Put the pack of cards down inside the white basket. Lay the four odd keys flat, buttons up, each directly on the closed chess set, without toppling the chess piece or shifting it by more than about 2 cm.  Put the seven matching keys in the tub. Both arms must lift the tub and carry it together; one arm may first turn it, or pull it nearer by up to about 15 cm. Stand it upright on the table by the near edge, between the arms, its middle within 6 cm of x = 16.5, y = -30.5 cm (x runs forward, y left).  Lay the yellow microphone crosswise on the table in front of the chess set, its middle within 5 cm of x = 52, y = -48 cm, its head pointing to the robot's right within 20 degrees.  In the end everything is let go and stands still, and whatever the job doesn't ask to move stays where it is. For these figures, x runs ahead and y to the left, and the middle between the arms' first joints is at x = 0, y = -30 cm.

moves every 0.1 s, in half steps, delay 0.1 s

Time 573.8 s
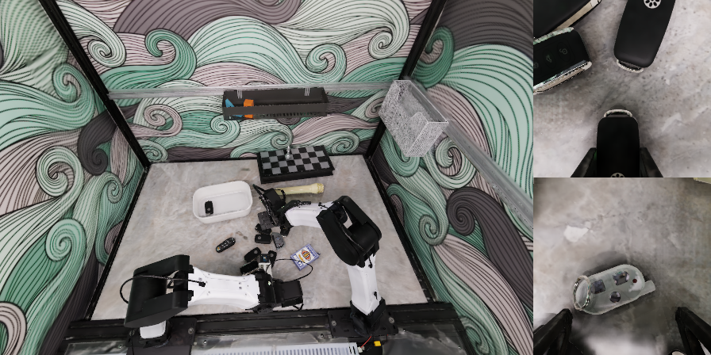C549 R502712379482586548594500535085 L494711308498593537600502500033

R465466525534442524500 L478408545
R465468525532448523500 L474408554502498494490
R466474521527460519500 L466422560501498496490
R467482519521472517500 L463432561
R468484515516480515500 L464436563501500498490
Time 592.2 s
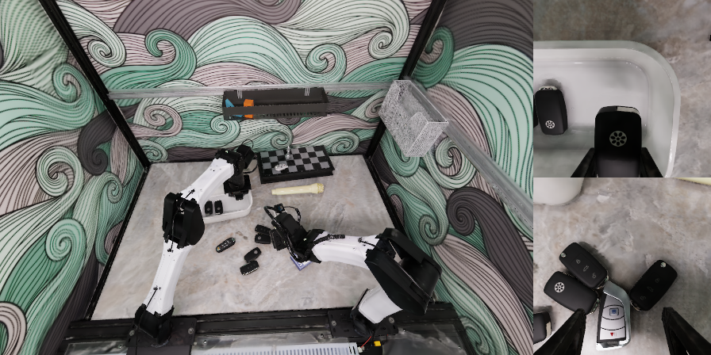C549 R509699356475574562593500537063 L468695395495598517598501520033

R510502457502506501500 L494478504
R514502465502506501500 L494480504
R517504468500506500500 L495486502
R518506471501506498500 L496492500
R518508471501506498500 L497492501
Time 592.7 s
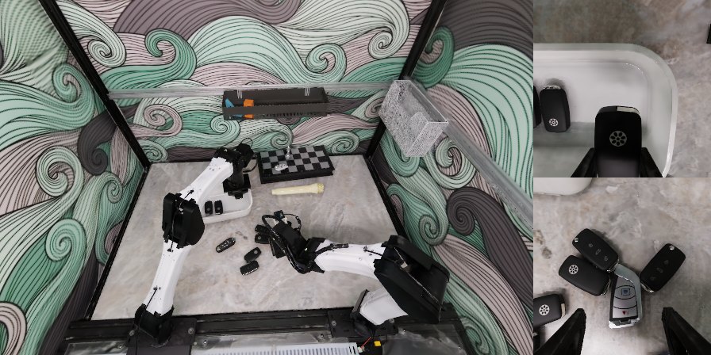C549 R508698349474573563593502536063 L467693395495598517598501521033

R518508471 L499492502
R518506471 L499492502
R517504479 L499492502
R517506483 L501492503
R520508488 L501492503
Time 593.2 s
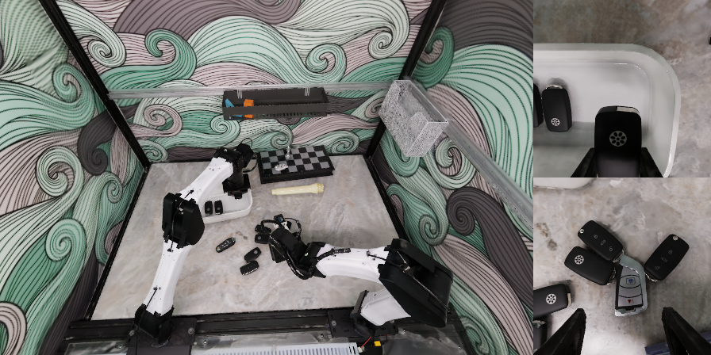C549 R508698346474573564593502536063 L467693395495598518598501522033

R520508488 L501492503
R517508489 L500494500
R517506489
R514504491
R509502495
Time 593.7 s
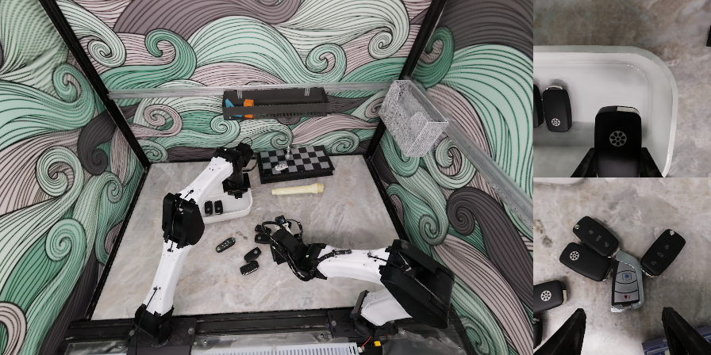C549 R510699345476573564594501534063 L467692396495598518598501522033

hold
hold
hold
L499506497
L499508497
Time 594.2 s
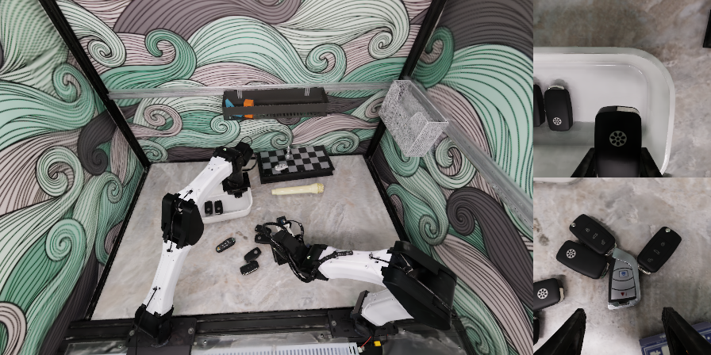C549 R510699345476573564594501534063 L467692395495598519598501522033

L501506498
hold
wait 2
R497518507498496499500
R494536515498492499500
R490550520498490499500
